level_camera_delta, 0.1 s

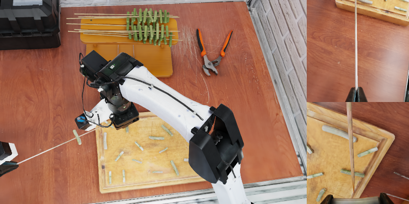R -17 771 294, 1 100 -1, -48 2 87, 53. L -280 768 149, 62 71 33, 48 0 -88, 1. Camera 872, 9 91 40, 99 -10 0

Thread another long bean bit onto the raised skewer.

R498501501500501501497 L500500500500500500499
